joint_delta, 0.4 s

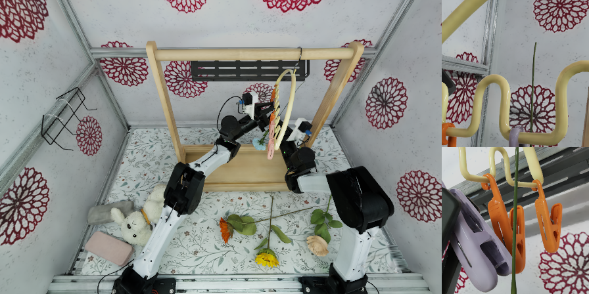R joints 15 116 55 80 -1 23, 511 -166 266, 90 26 36, 39 -85 -35, 1. L joints -32 151 129 53 32 -25, 523 -142 331, 31 -84 45, -95 -30 11, 22. Camera -59 59 798, 64 -1 -77, -1 -100 0

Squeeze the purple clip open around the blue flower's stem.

R494517513495498501499 L498510507517498502494
